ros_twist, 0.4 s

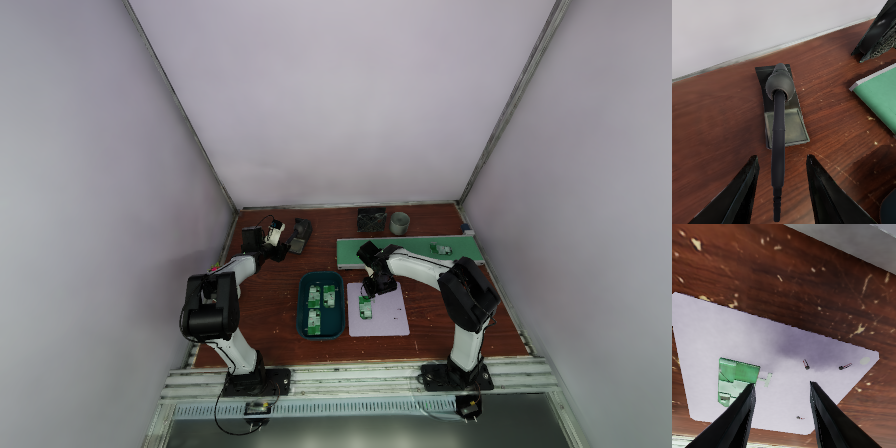R 272 -99 36, 1 0 -100, 30 -95 0, 51. L 457 267 101, 69 -34 -64, -44 -90 0, 47. Camera -106 35 898, 64 1 -77, -2 -100 -3

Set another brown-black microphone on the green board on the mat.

right_twist: {linear: {x: 0.017, y: -0.022, z: -0.013}, angular: {x: 0.00, y: 0.00, z: 0.18}}
right_gripper: {position: 0.051}
left_twist: {linear: {x: 0.000, y: 0.000, z: 0.000}, angular: {x: 0.00, y: 0.00, z: 0.00}}
left_gripper: {position: 0.048}
